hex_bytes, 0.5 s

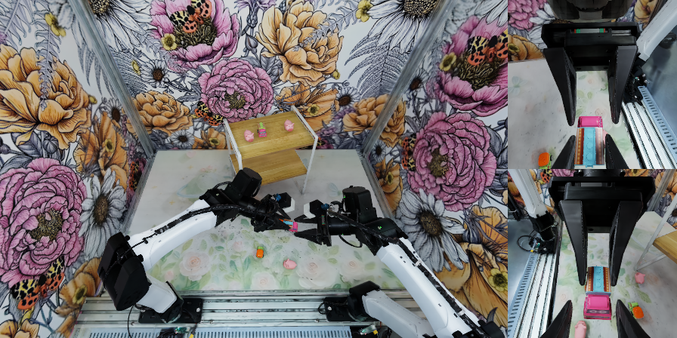R 141 639 308, -91 40 12, 14 1 99, 44. L 102 629 318, 87 47 -14, -16 1 -99, 24. Camera 893, 1 77 64, 100 -1 0

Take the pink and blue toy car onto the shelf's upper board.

8068028247F88048009FE800800800800800800C83
